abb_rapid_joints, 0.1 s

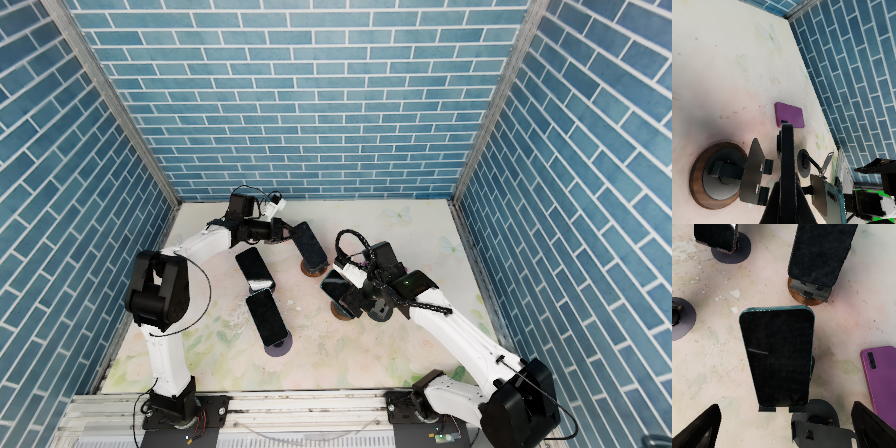R joints 29 67 53 -40 -11 -22, 256 -127 162, 41 45 -80, 80 -60 7, 93. L joints -14 117 87 -14 56 -22, 453 42 158, 18 -90 -40, -41 -44 80, 8. Camera -124 -76 884, 65 -1 -76, -2 -100 -1
T_ROB_R: MoveAbsJ [29.5,67.0,53.0,-40.4,-11.2,-22.4], vmax, fine, tool0;
T_ROB_R: g_MoveTo 92.8;
T_ROB_L: MoveAbsJ [-14.2,117.5,87.0,-13.9,55.7,-22.3], vmax, fine, tool0;
T_ROB_L: g_MoveTo 7.7;

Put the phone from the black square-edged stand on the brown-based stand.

T_ROB_R: MoveAbsJ [30.9,65.4,52.4,-36.5,-11.3,-21.2], vmax, fine, tool0;
T_ROB_R: g_MoveTo 93.0;
T_ROB_L: MoveAbsJ [-14.3,113.3,85.3,-12.4,55.7,-22.3], vmax, fine, tool0;
T_ROB_L: g_MoveTo 0.0;
